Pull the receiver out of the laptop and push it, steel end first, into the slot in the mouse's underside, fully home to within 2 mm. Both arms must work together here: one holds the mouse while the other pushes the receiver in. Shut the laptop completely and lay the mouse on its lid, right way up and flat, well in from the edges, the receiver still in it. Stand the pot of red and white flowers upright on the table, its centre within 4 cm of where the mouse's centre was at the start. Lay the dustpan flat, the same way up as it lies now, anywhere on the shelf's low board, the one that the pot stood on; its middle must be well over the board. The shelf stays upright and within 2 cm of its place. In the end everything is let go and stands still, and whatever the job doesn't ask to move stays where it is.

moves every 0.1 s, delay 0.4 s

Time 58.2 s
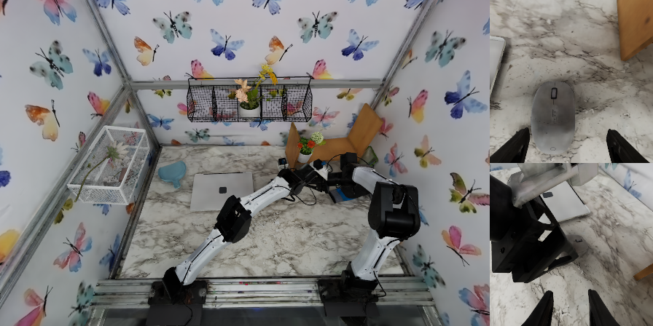C551 R570690382417549526531503595034 L545700386493578562598495517075

L499504499
hold
hold
hold
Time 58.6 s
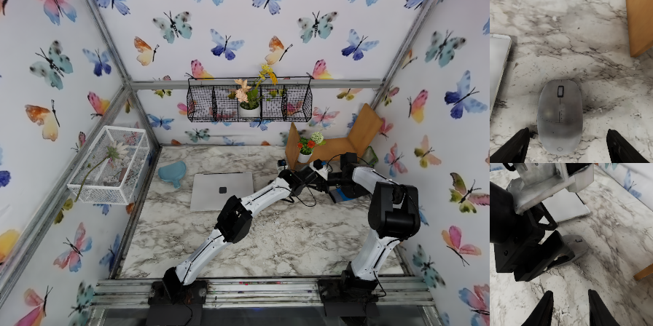C551 R570690382417549526531503595034 L543702386489578561598500517075

L501498501
L501498501
L500498501
L501498501
L501497501
L501496501
L501496501
L500497502
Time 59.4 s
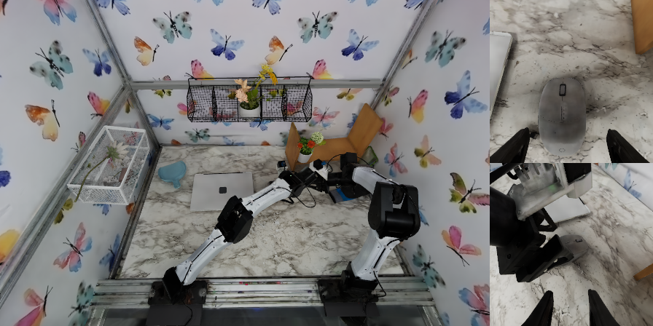C551 R570690382417549526531503595034 L543704385488579560598502517075

L496498502500498500500
L494499501
L495498500
L496498500
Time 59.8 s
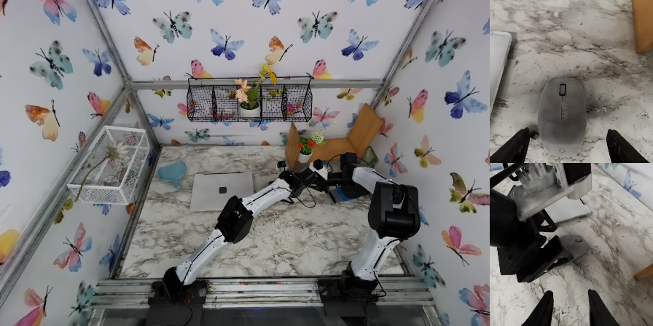C551 R570690382417549526531503595034 L543704385488579561598502517075

L497496501
L498494501
L498494501
L498494501
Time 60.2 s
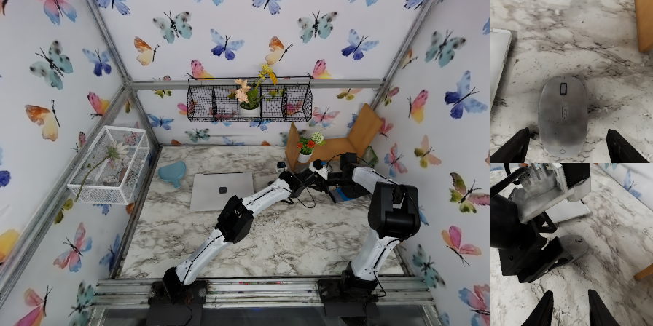C551 R570690382417549526531503595034 L542705385487579560598502518075

L498494501
L498494501
L498494501
L498495501
L498494501
L498495501
L499495501
L499497500
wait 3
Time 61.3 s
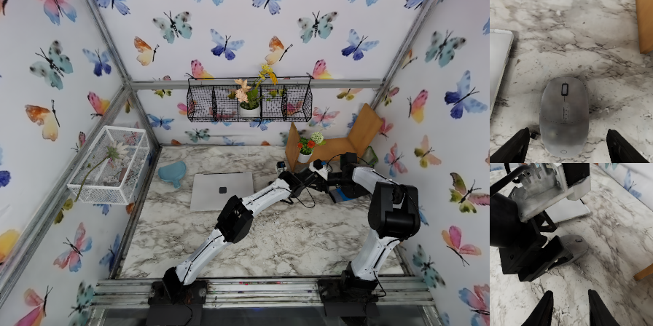C551 R570690382417549526531503595034 L542704385487579560598502519075

L499503502
L499506505
L497515508
L498522512
L499521510
L503520508
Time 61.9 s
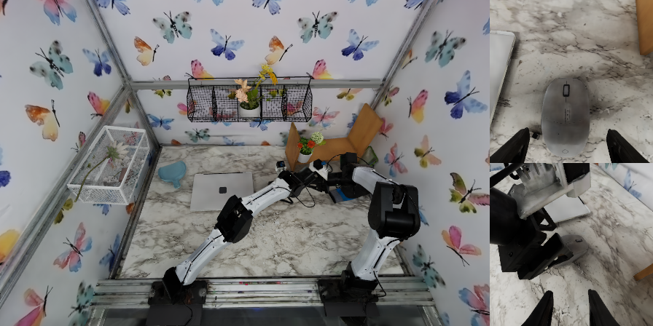C551 R570690382417549526531502595034 L541704385487579560598502519075

L505522505
L506524502
L506520503
L506518503
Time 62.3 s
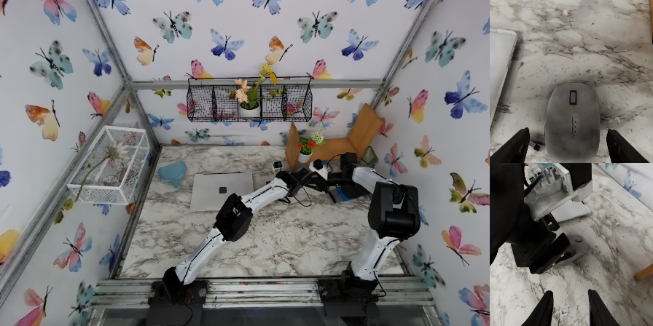C551 R570690382417549526531502595034 L539708388485579560598502521075

L505519502
L504521501
L505519501
L505518501
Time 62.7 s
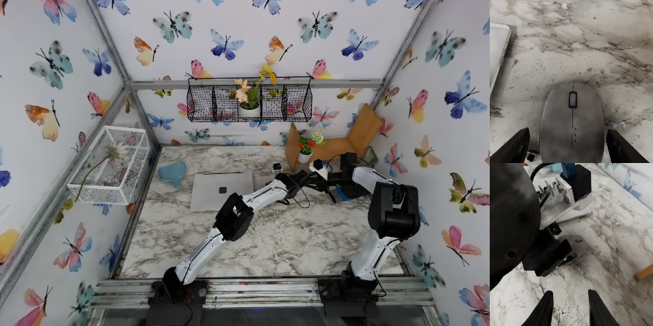C551 R570690382417549526531502595034 L539712388486579560598502521075

L504518501
L503519500
L503518500
L503516500
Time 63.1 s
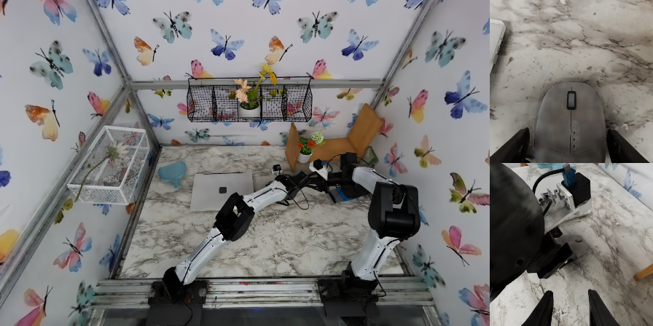C551 R570690382417549526531502595034 L539714388486578561598501521075

L503516500
L503516499499502502491
L502516500499502502491
L502516499499502502482
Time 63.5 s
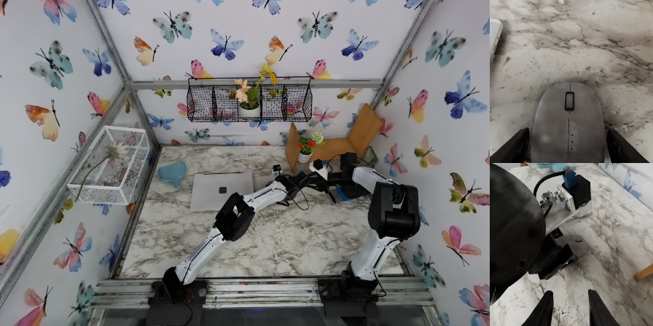C551 R570690382417549526531502595034 L540714389487578561598500521075

L501516499498501502482
L500515498498501502482
L500515497498500502491
L499515497498500502491
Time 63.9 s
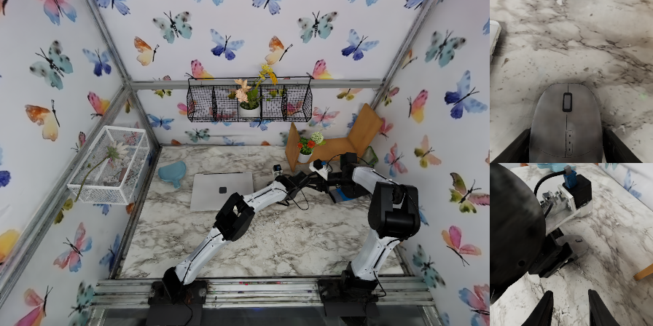C551 R570690382417549526531502595034 L540714389488578562598500520064

L499515497498500502491
L499515496497500501490
L498515496497500501490
L498515496496500501490
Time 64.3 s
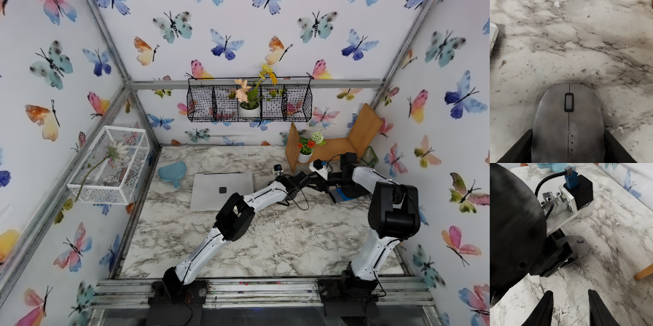C551 R570690382417549526531502595034 L541714390488577563598500519061

L498515496496500501490
L498515496496500501490
L498515496496500501490
L498515496496500501490
L498515496496500501490
L498515495496500501490
L498515495496500501490
L498515495496500501490
L498515495496500501490
L498515495496500501516
L498515495496500501516
L498513495496500501511
L500497498
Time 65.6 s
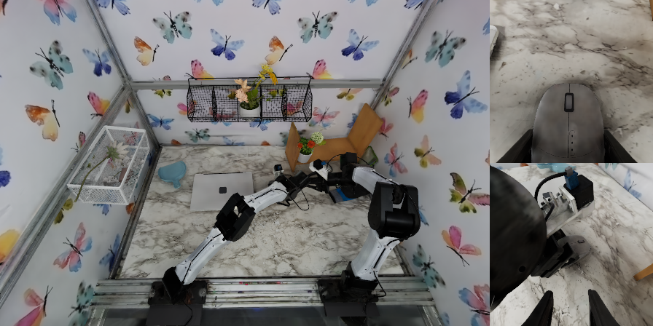C551 R570690382417549526531502595034 L541714390487576563598500519061

L499497498
L499497498
L499496499
L499496499
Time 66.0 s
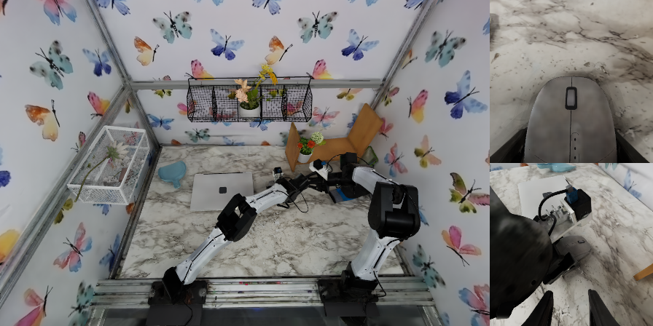C551 R570690382417549526531502595034 L540719389486577562598502520075

L499496499
L500496499
L500496499
L500496499
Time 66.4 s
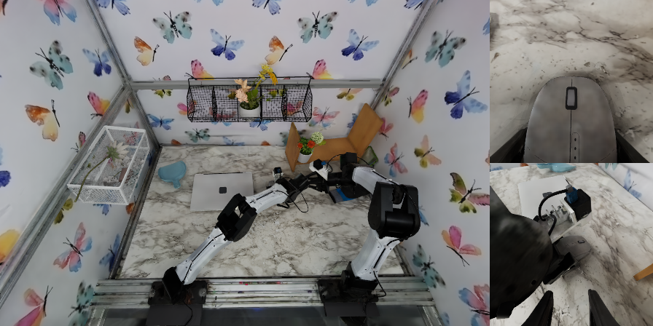C551 R570690382417549526531502595034 L541719389486577562598502520075

L500496499
L500496499
L500496499
L500496499
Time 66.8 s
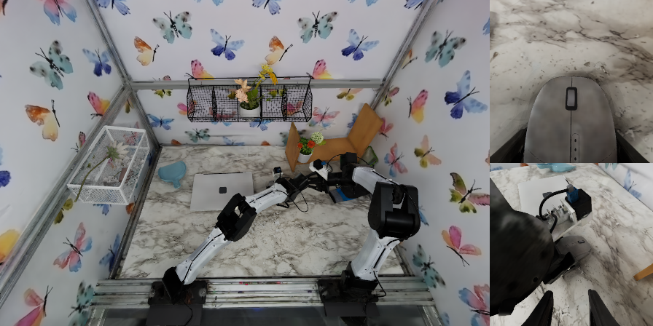C551 R570690382417549526531502595034 L541719389487578561598501520075

L500496499
L500496499
L500496499
L500496499
L500496500
L500497500
L501497500
L501497501
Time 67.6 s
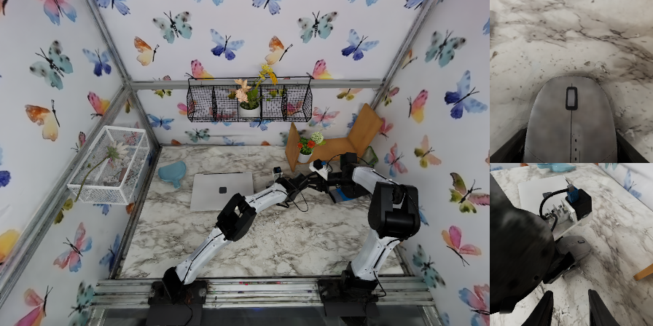C551 R570690382417549526531502595034 L540719389487578561598501520075

L501497501
L500497501
L500497501
L500497502
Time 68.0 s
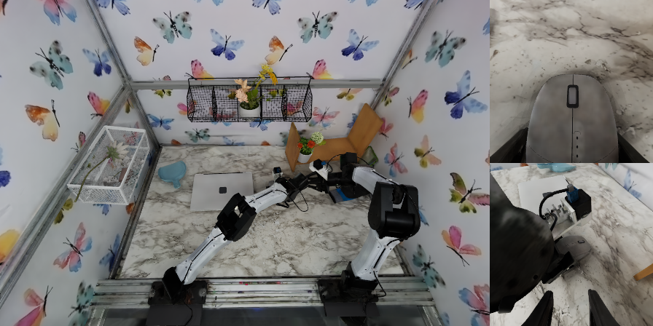C551 R570690382417549526531502595034 L540719389487579560598502520075

L501497502502500500491
L501497502502500500491
L501497502502500500482
L500498503502500499482
L500498503502500499482
L501498502501500500491
L502498502501500499491
L502498503501500499491
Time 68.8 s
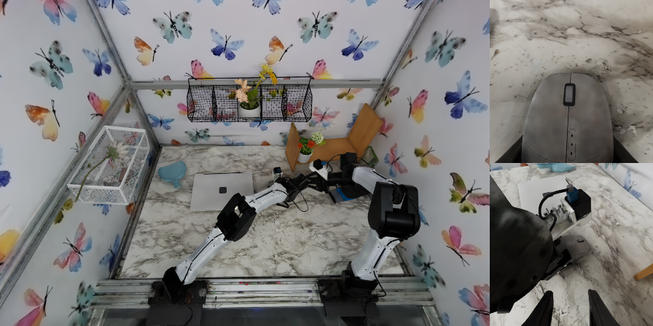C551 R570690382417549526531502595034 L540719388486579560598503519062

L502498503
L503498503
L502498503
L503498503
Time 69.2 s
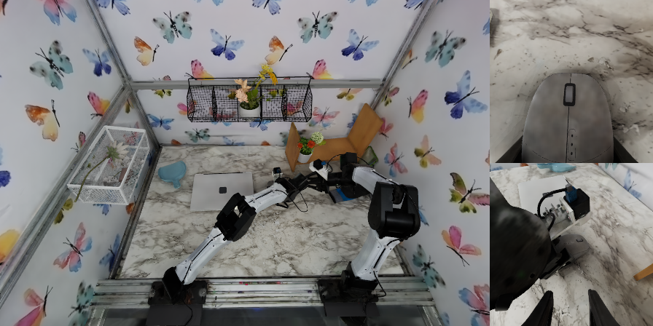C551 R570690382417549526531502595034 L540719388486579560598503519062

L503498502
L502499502
hold
hold
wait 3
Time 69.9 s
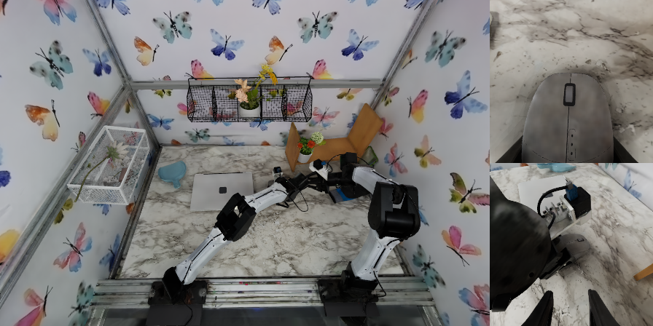C551 R570690382417549526531502595034 L540718388487579560598502519062

hold
L499502500
L499502499
L499502500
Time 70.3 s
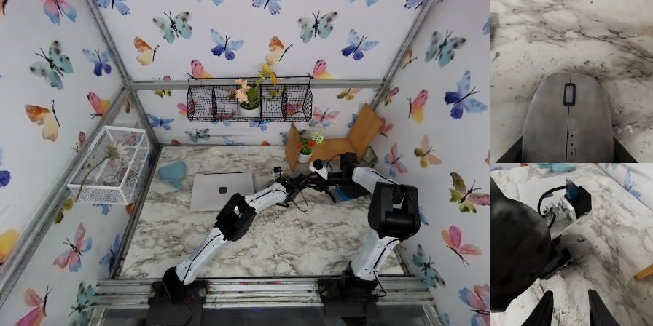C551 R570690382417549526531502595034 L540718389487579560598502519062

L499502500
L499498500
L499493500
L497481499
L496469498
L493461496501499496490
L490453494502499491490
L487451492503498483490
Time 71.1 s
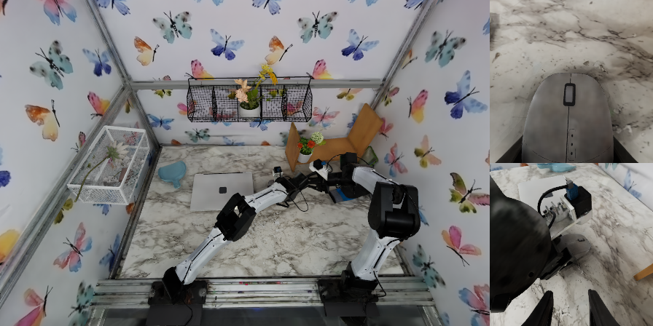C551 R570690382417549526531502595034 L540717389487579560598502519062

L491451495506497475490
L495456499507497469490
L499461501508497466490
L502464500508497465490
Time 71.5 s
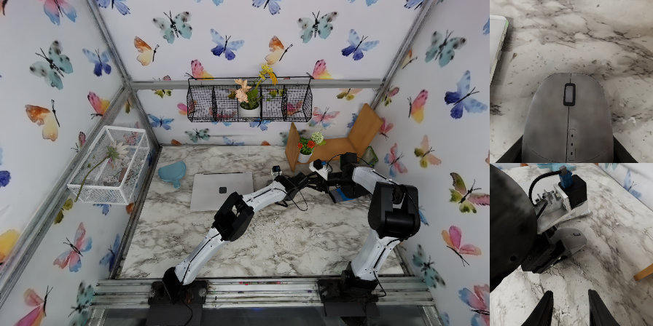C551 R570690382417549526531502595034 L536712385487580559598502519062

L504463500508498464490
L506460500509498463490
L506458501509498463490
R498501499 L505456501509498463490
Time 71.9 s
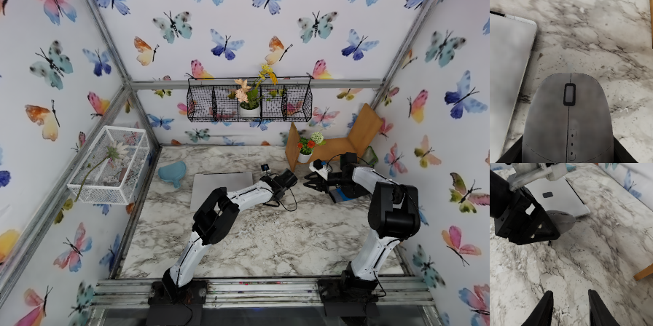C551 R570690382417549526531502595034 L530705382500579561596482523062

R495502499500499500500 L504456501509499463490
R481508496500496500500 L503456500509499463490
R469514493500493500500 L503456499509499464490
R472514492499494500500 L508459501509500471490
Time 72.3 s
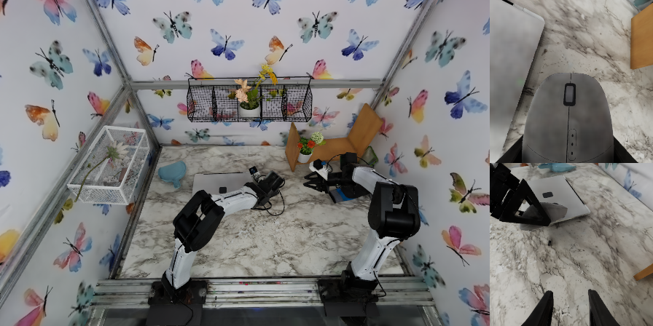C551 R570690382417549526531502595034 L526701379518574564586457525062

R471518492498495500500 L509459501509501473490
R472519495498496500500 L507459501509501473490
R469521495499495500500 L502462499508501474490
R465524496499495499500 L500460499508500473490
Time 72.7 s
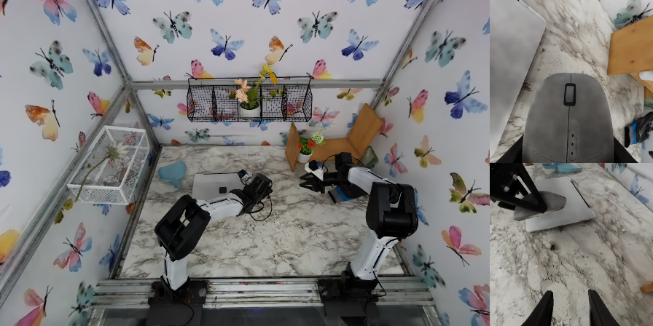C551 R563691381415548522525500597034 L522696377534565568570434527062

R465525497499497499500 L501458499509500472490
R471522500499499499500 L503459498509501474490
R472524501499500499500 L501457497509501472490
R471525503500500498500 L499454497510501470490
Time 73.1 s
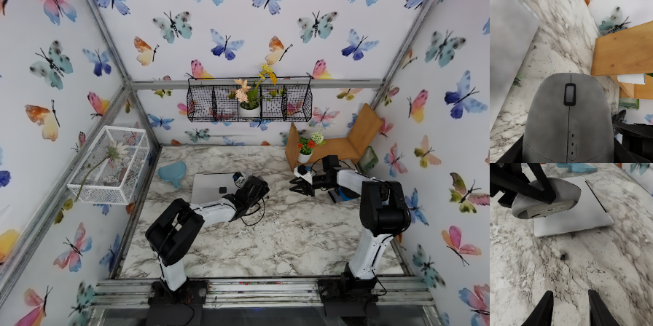C551 R551697379413548513516501599034 L520693376544554572555421526062

R478521503 L500457497509501473490
R480521503 L499454497510501471490
R484520504500503499500 L499452496511501470490
R489517504500503499500 L499456495510501474490
